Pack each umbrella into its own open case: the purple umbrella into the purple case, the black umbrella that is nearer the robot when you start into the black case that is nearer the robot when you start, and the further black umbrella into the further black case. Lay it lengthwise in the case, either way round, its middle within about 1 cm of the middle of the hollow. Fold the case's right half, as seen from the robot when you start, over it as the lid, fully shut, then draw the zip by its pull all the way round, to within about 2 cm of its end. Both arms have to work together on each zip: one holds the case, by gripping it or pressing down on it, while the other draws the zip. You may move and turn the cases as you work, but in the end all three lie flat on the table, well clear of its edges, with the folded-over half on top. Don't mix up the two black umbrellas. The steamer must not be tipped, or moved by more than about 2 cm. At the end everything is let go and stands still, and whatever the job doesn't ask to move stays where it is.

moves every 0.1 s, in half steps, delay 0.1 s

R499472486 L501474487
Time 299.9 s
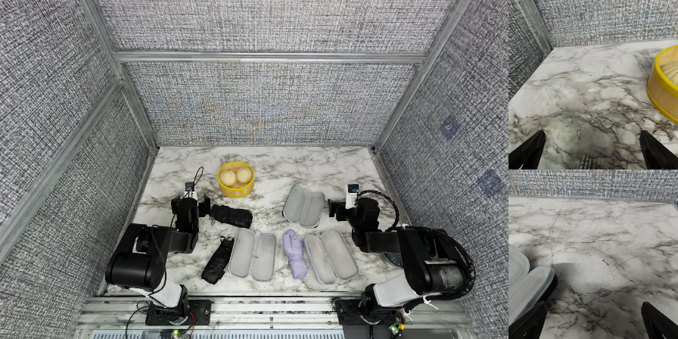C551 R587705377491547588599497512092 L438704378484540590598517510093

R499444471 L501448474
R481412444489498498500 L512418449492502499500
R462408424475498496500 L522410432483504497500
R431430406448496493500 L548436413460510497500
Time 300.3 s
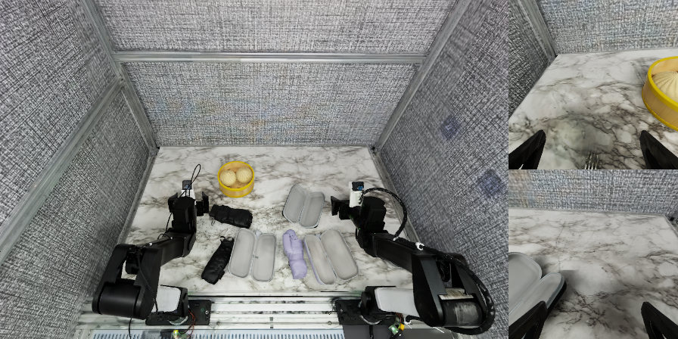C551 R585692373490543589599497513092 L439693374485538592598516509093

R415458394427498492500 L564466401438514496500
R414488377411502486500 L572496388422514498500
R424502362404506481500 L569514375413514499500
R435500357403508477500 L562516365410512502500
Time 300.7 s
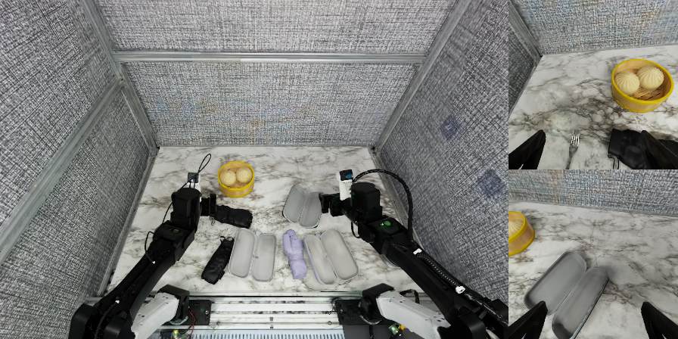C551 R563674360481564574597500524092 L455677361500557582599511492093

R443490358407510474500 L556506360412510502500
R461488372419512475500 L554496361415510503500
R476488383431512474500 L556494360417512502500
R508502412452512478500 L544496371427508502500
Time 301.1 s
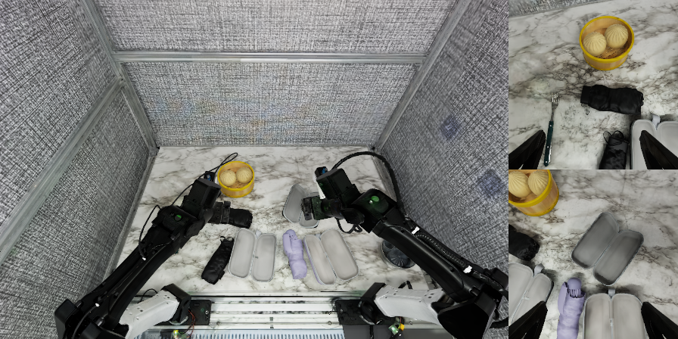C551 R548668347483586549596503527092 L467672346508579560598506479093

R525508439469512481500 L534494384435506503500
R535512460481510487500 L510502416454500504500
R527504475487506489500 L494504445471498504500
R519500486492504493500 L485508466482496503500
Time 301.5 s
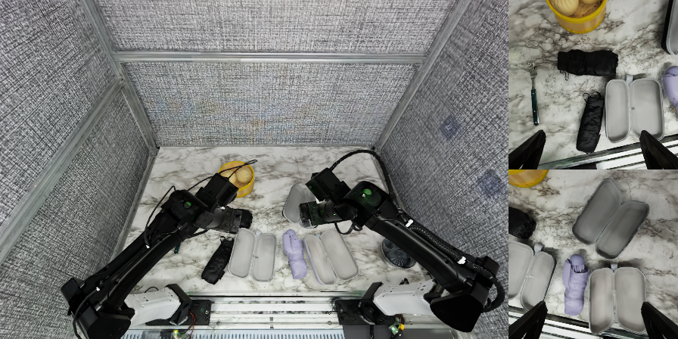C551 R548669339490593536597501524092 L475670332511592537596499472093

R513498488495504494500 L489502478490496503500
R511498492496502495500 L492498486494496502500
R508496497 L493496490
R506498501 L494496495
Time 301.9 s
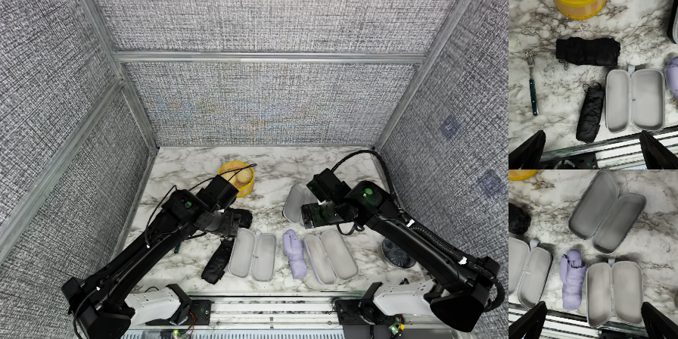C551 R550669337492594533597500522092 L473671329510594532596499474093

L496496498
hold
hold
hold
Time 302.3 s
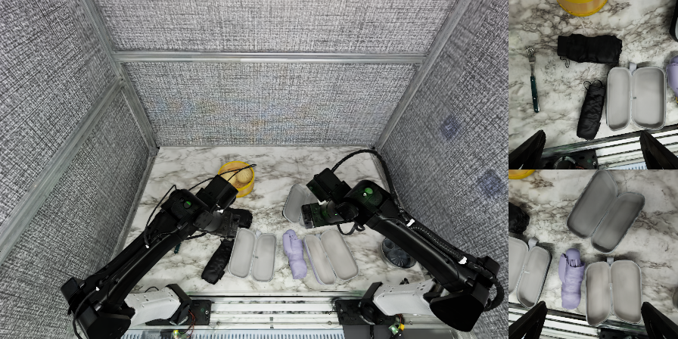C551 R550669337493594533597499522092 L473670328509595531597499475093

hold
R492522489498502501500 L501530487498508501500
R483544477496504501500 L500560473494514502500
R473578460492506499500 L499610448490522503500
R467598448490508500500 L503642436488530504500
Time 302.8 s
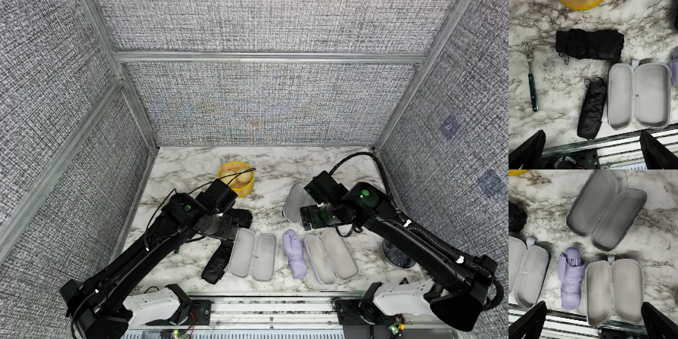C551 R549672335495595532598498522092 L472675325509595529596499473093

R463606446492510503500 L509634441491532502500
R459606448494514505500 L514614458493528498500
R462590458495514506500 L518562484500518493500
R464578467498514507500 L517530500502512493500
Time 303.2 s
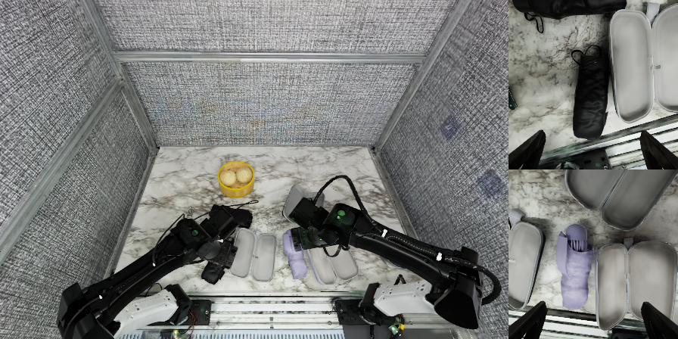C551 R544689325498597525598497521092 L470696314508598519592500460093

R475550483499512506500 L516508505505508494500
R487528492501510504500 L510508503504506495500
R494512499501506504500 L506508501502506499500
R499510498 L503510498
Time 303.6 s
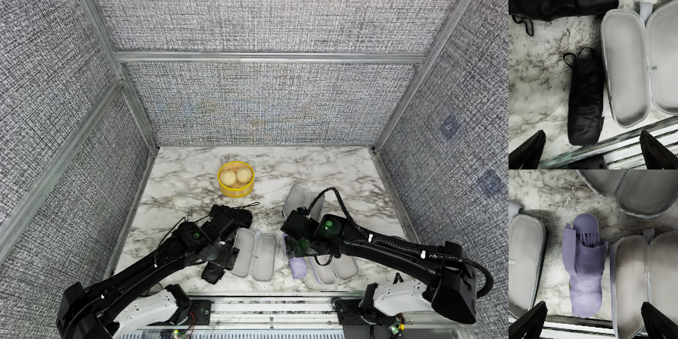C551 R540696323496597525599500517092 L472697315511597520591498458093

R502510496 L500510497
R504510495 L499508496
R505510494 L499504498
R504508495
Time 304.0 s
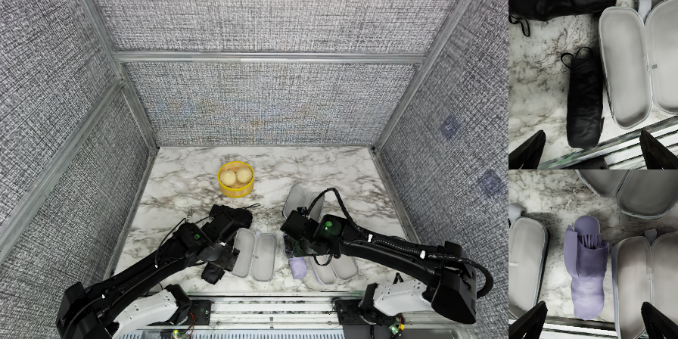C551 R540697323496597525599500516092 L472698315511597520590499457093

R502504496
hold
hold
hold
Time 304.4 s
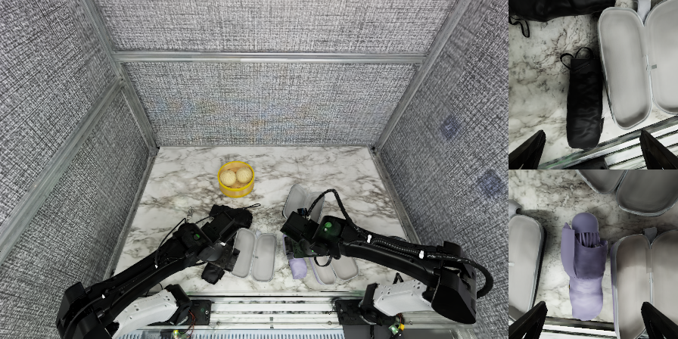C551 R540697323496597525599500516092 L472698315511597520590499456093

R484514492498500484470 L481518481496500501477
R471530484495500469470 L462536466490500503477
R472528486495502469483 L465534466490500503487
R478532491498504470500 L470540472491500504500
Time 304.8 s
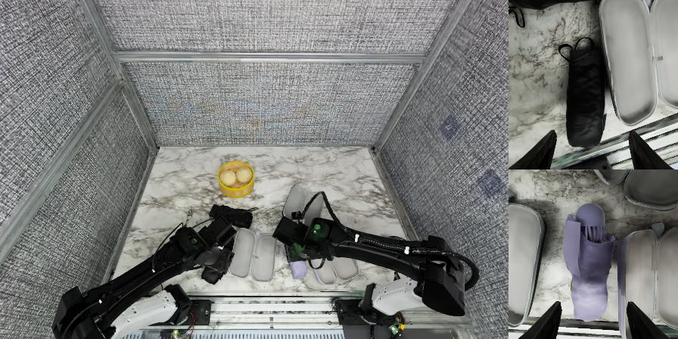C551 R537701320504597522598492518063 L469702312511598518590498456071

R488532494499506468500 L476550478491502504500
R492522499501506474500 L481544484492500503500
R503532500500504483500 L491540494
R516528505501504492500 L504532505
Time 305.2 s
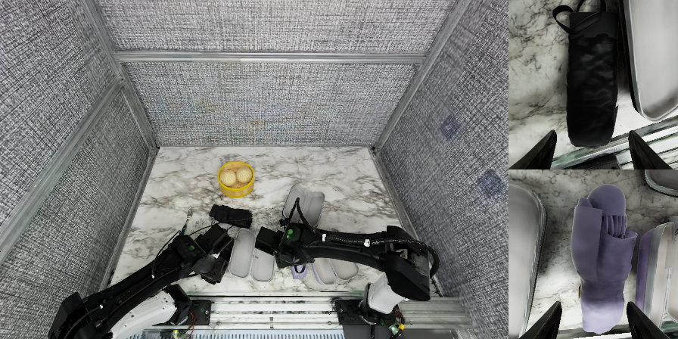C551 R533708318517597520596479518063 L465709307508599513589498455070

R520534507504504495500 L505536506
R519540506502502493500 L503532508
R513530508 L504522509
R507524510 L504518509
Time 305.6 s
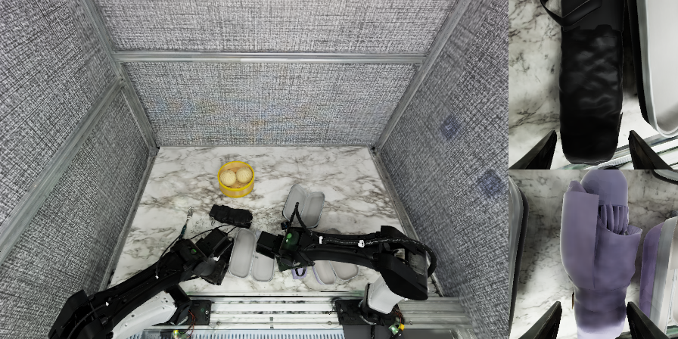C551 R535713318519596520596477518063 L465714307509599513589498455070

R509522508 L503516508
R512524509 L501518504
R513526508 L500518503
R510526507 L500516503
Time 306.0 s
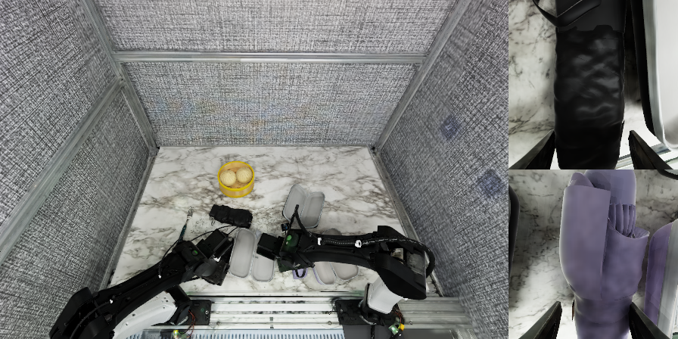C551 R536715318519596521596477517063 L465717307510599514589497455070

R508530507 L501516504
R505526506 L501512504
R499522506 L500508503
R494516505 L500504503
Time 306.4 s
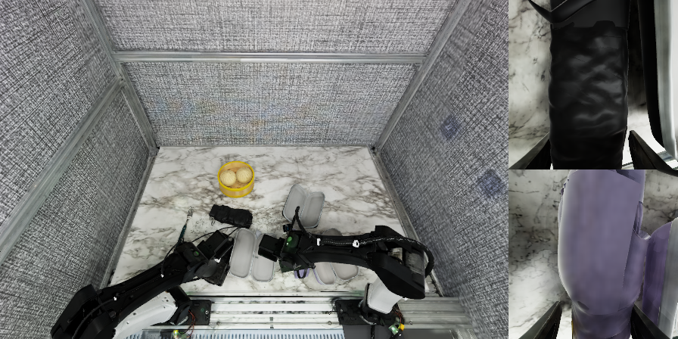C551 R538717318521595522595475517063 L465719307510599514589497455070

R494516505
R495516504 L497502500
R495516504 L496502501
R495514504 L496502501
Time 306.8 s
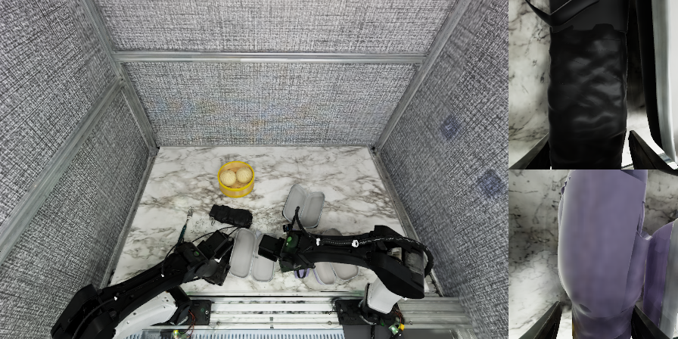C551 R538717319522595522595474516063 L466719308510598514589497455070

R496512501
R496510501
R493510500
R493508500
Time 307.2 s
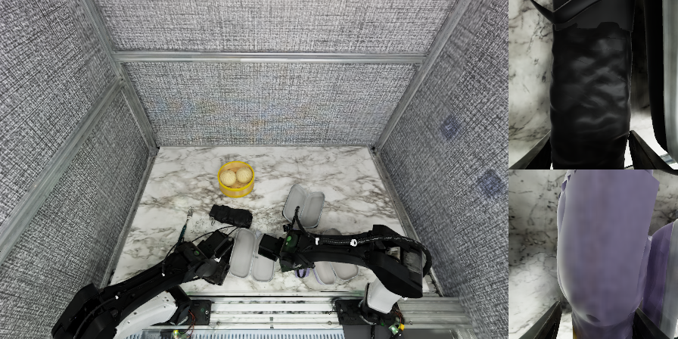C551 R538718319523595522595474516063 L465720308510599513590497456070

R492508499
R492506499
R490504497498500507500
R493502498
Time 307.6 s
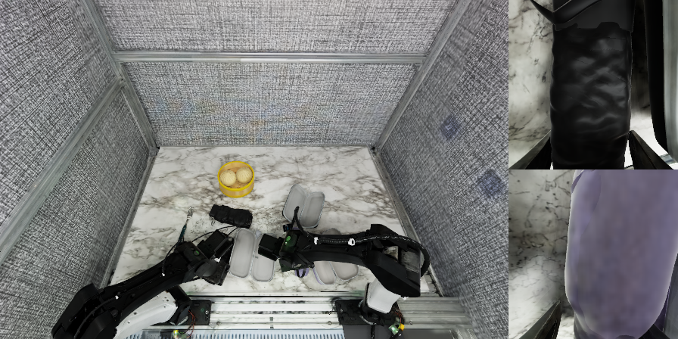C551 R538719319523595522595473516063 L465720308510599513589497455070

R493500498
R493500498
R493500498
R493500498
R493500498
R493500498
R493500498
R493500498
R493500498
R493500498 L500500500500500500468
R493500498 L500500500500500500468
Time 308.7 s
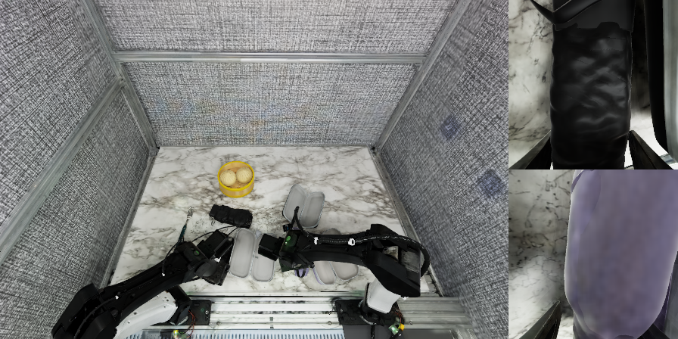C551 R538719319523595522595473516063 L465720308510599513589497455063

R493500498 L502500499500500500482
R493500498 L502500499500500500487
R493500498 L502500499500500500487
R493500498 L500500500500500500487
R490496497 L483494507
R488492497 L466490515
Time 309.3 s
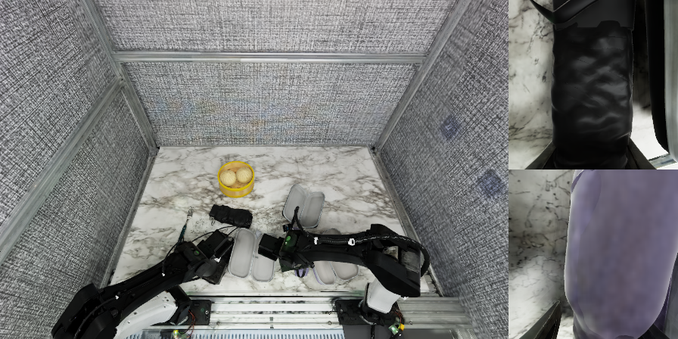C551 R538719319523595522595473516063 L465720308510599513590497455052

R482486496500500507500 L468468514
R476478495499500508500 L481448504
R472474496500500510500 L501420502503510500490
R470468497500500510500 L510402507506508498490
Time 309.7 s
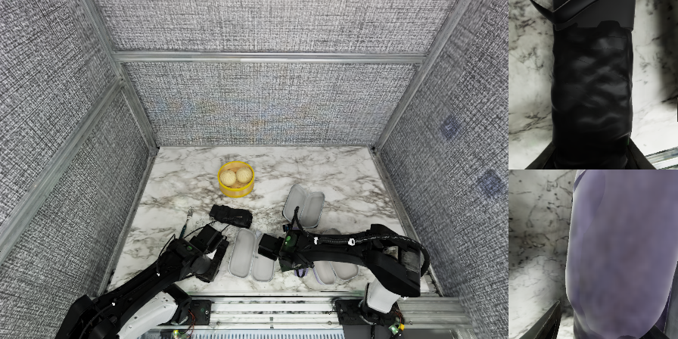C551 R537719319520596521596476516063 L460715309508599511591497458052

R476466498502500506500 L509412506506506498490
R480462497 L512422503502498499490
R484460495502500503500 L516428505500492500490
R490436493503500510500 L537442520500476500490
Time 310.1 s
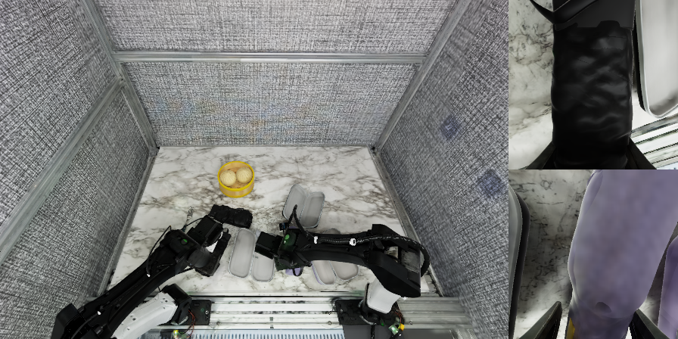C551 R532717320516596521597480517063 L462703310509599513590497456052

R497416492503500518500 L549460533503464500490
R501416492502500516500 L540478530506466501490
R520416497503500515500 L530484530507466500490
R537430500503500510500 L524480532512470496490
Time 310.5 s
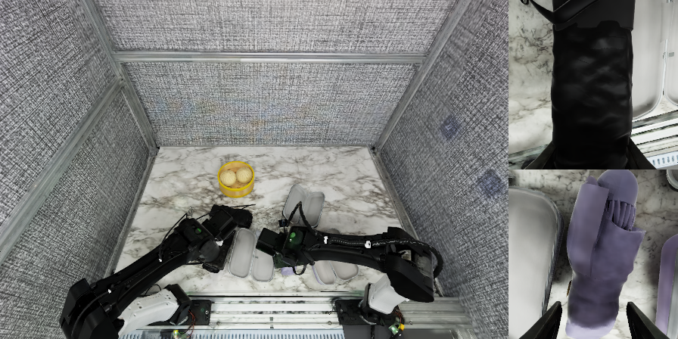C551 R529708319504597523598492517063 L469700311505599509594498467052

R552438499502500506500 L526478535514474495490
R556446499502500503500 L525480534514480495490
R548464495 L520482530512486496490
R545472494499498496529 L516482528512490496490
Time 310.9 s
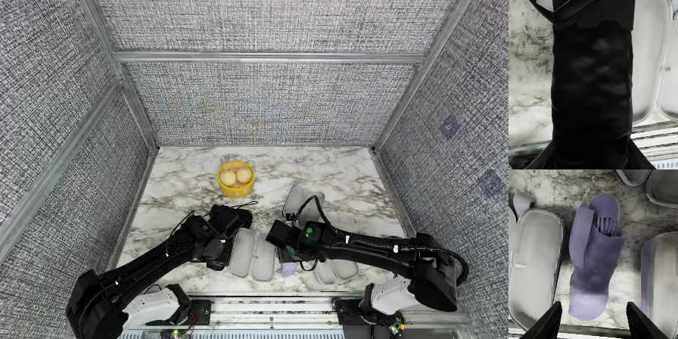C551 R531702321496597525599500516063 L471699313504599509597498475052

R544476492498498494529 L511482525513494498490
R545474494499498496517 L509482523515496497490
R544470492 L509482523513496498490
R544472492502498496500 L509482523512496496490
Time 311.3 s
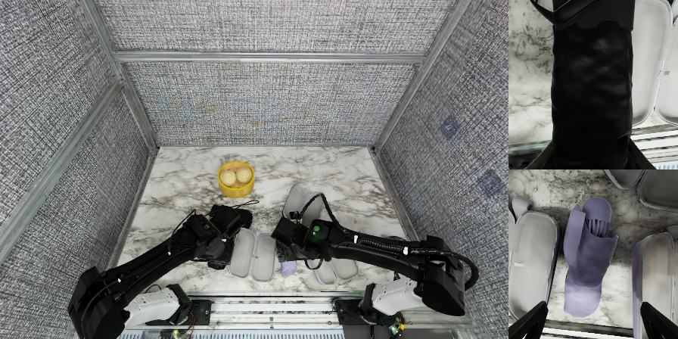C551 R534700322494597525599502516091 L472699314504599510597498478052

R542474494 L509484518512498496490
R541476492499498496500 L507490512508498497490
R535480494 L502494506
R533484491500498493500 L500496503
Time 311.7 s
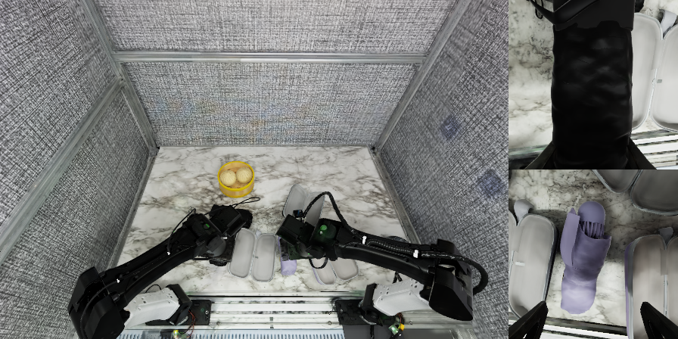C551 R536698322493597525599503516091 L473698316505599514598498479052

R529486489500498493500 L501496502
R529486489500500493500
R527484490500500493500
R527484490500500493500
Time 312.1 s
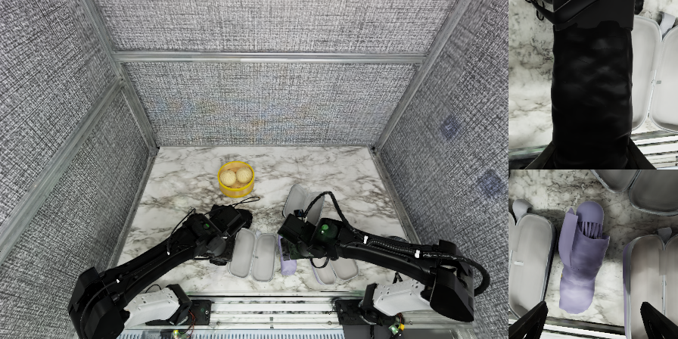C551 R537698322493597525599503517091 L473697317505599515598498479052

R524486492500500493500
R518490494501500494500
R512494499
R507496502
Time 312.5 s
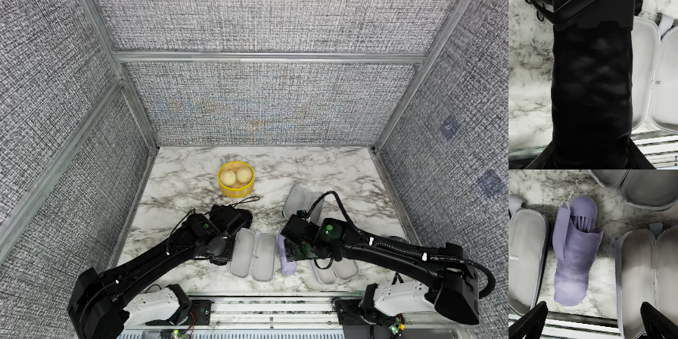C551 R539697320495597524599501517091 L473697317505599515598498479052

R502496503
R498496504
R498496504
R495498504
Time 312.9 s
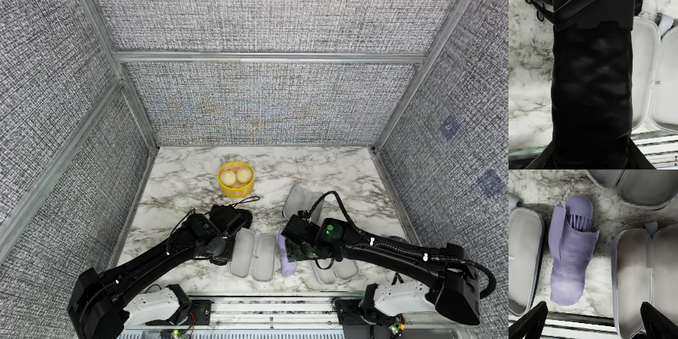C551 R540697320496597524599500517091 L473697317505599515598498479052

R497498502
R496498501
R496498501
R496498501
R497498502
R497498502
R476516505495512511482
R456536508490524520482
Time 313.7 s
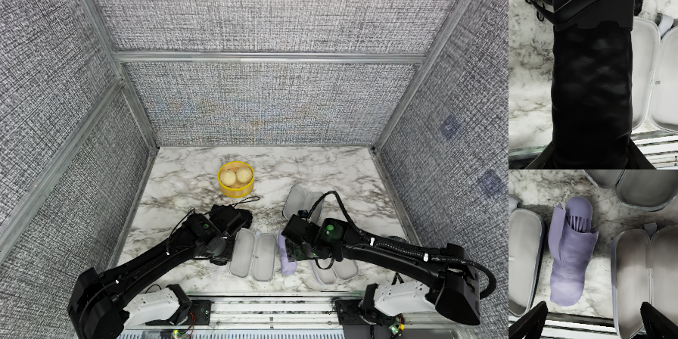C551 R540697321496597525599500516087 L473697317505599515598498479052

R445558506486530525490
R445574503482532523500
R463564497483524517500
R474560495487516512500
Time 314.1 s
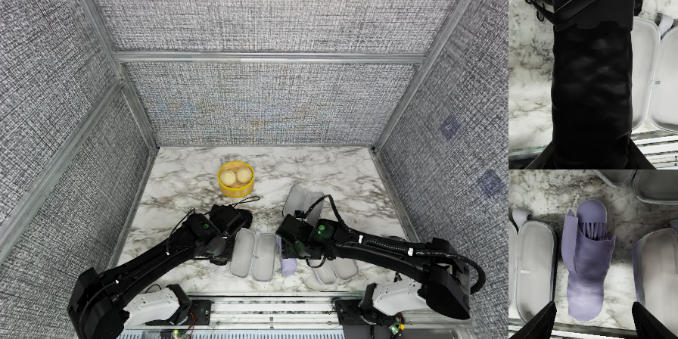C551 R533702323489597523599510505074 L473697317505599515598498479052

R484558495492510509500
R490564493492506503500
R493562490491504502500
R493548490493502500500
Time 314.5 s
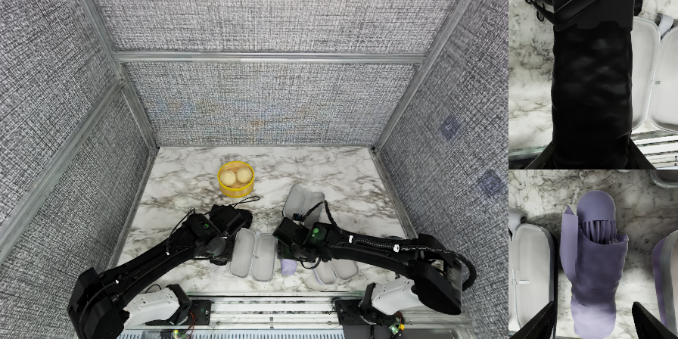C551 R531710323487597522599514500074 L473697317505599515598498479052

R496540491493502500500
R497538490493500500500
R501542487492500499500
R502544486490500497500
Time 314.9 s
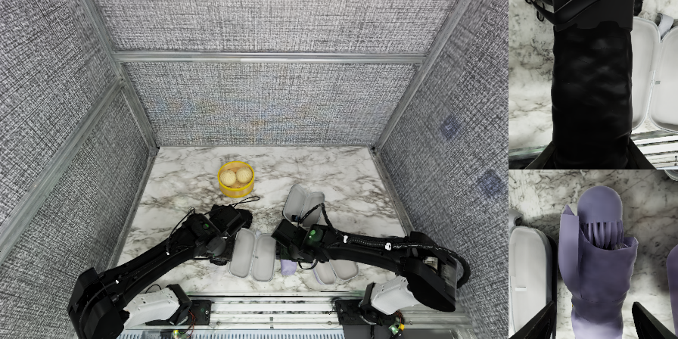C551 R529712324485596523599516499074 L473697317505599515598498479052

R502544486490500497500
R504542485490500497500
R504536485490500497500
R505530486490500497500
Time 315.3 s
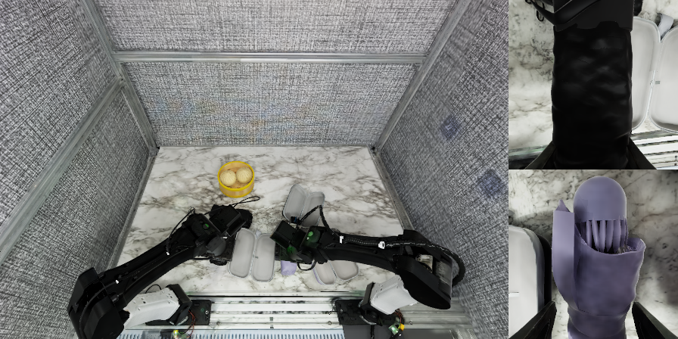C551 R529715324485596522599515499074 L473697317506599515598498479052

R507526485490500497500
R508524484492500496500
R508524484492500496500
R510524483492500496500
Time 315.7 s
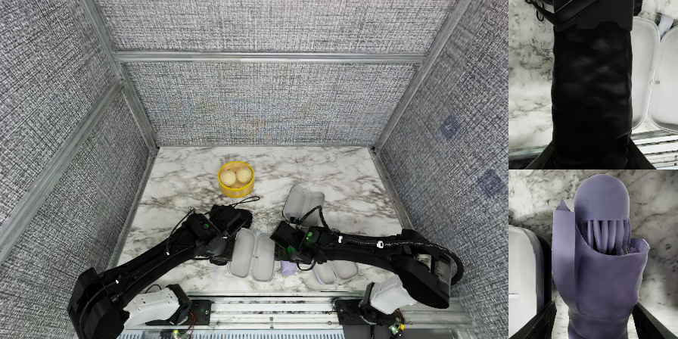C551 R529716324485596522599515499074 L473697317506599515598498479052

R508522484492500496500
R505514489493500498500
R500506493
hold
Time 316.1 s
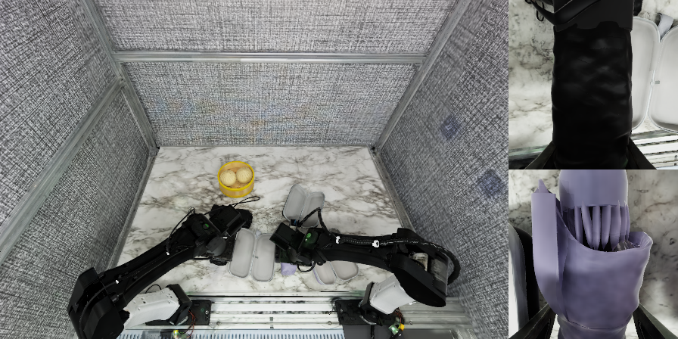C551 R530718322486597519599514499074 L473697317506599515598498479052

hold
hold
hold
hold
R501500502500500500464
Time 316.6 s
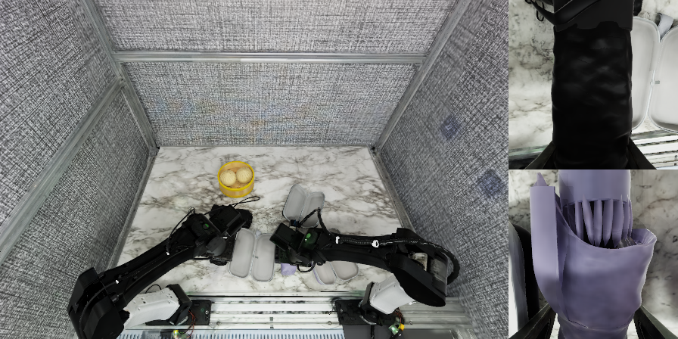C551 R530719322486597519599514499074 L473697317506599515598498479052

R501500502500500500464
R501500502500500500480
R501500502500500500486
R501500502500500500486
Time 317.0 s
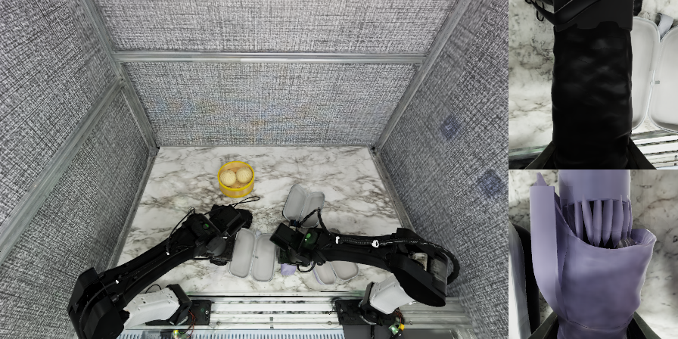C551 R529719322486597519599514499053 L473697317506599515598498479052

R501500502500500500486
R512494499
R522490499
R520464497
R518440497
R508402501
R493366508505498504490
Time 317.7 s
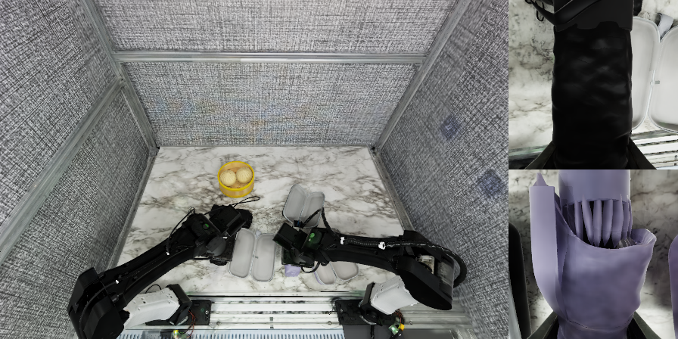C551 R533716320489598516599512498053 L473697317506599515598498479052

R497370500508490504490
R514394482508482497490
R540440463505474486490
R544466458504470482490
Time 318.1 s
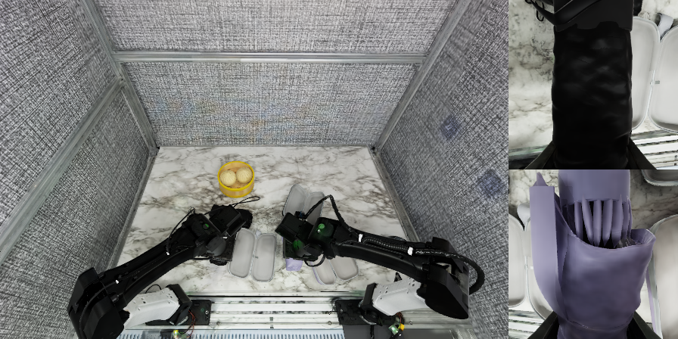C551 R533701319486598517599514502053 L473697317506599515598498479052

R536474468507472485490
R529478479509476488490
R525484489508482491490
R522486493510484493490
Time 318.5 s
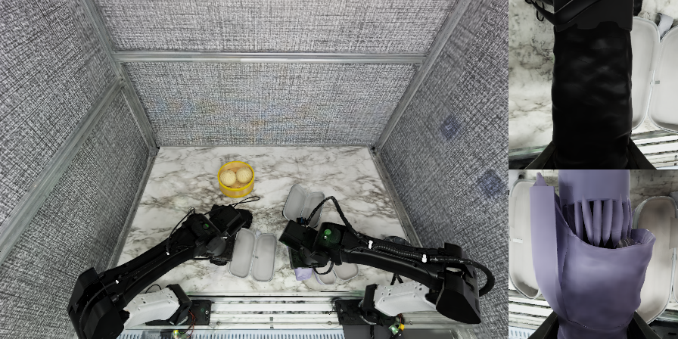C551 R537699313492599514599507514053 L473697317506599515598498479052

R519486496511486495490
R518484494512486496490
R516482495510486497490
R515484497510488497490
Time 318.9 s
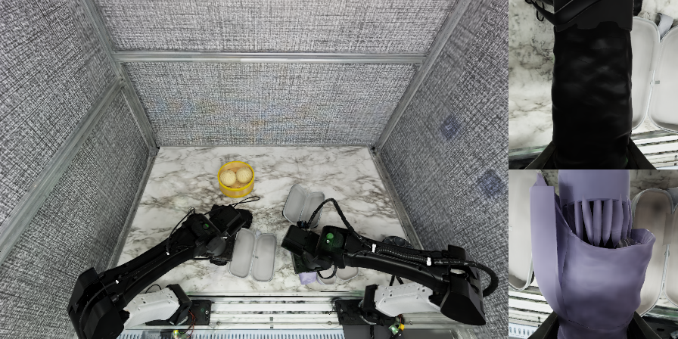C551 R540699310494599513598503520053 L473697317506599515598498479052

R514484499510488497490
R511486502510492497490
R508484507509494498490
R504484509510496500490
